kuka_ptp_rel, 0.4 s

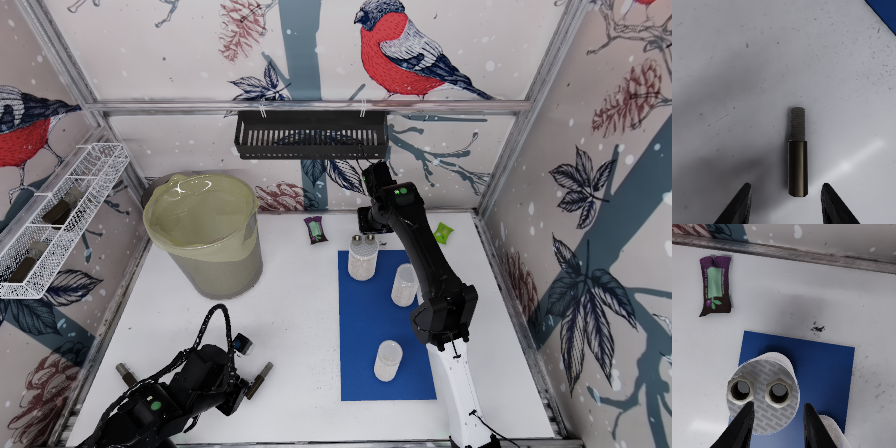R joints 20 142 157 -77 5 9, 534 -133 195, 47 8 -88, 14 -99 -2, 36. L joints -38 42 22 -35 -3 -5, 175 181 80, 49 -31 -82, -52 -85 1, 48. Camera -83 -33 894, 67 0 -75, 0 -100 0

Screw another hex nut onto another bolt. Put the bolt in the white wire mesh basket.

R: GRIP(35.7)
L: PTP_REL {A1 -0.03, A2 0.11, A3 -0.22, A4 0.57, A5 0.00, A6 0.02}
L: GRIP(48.3)
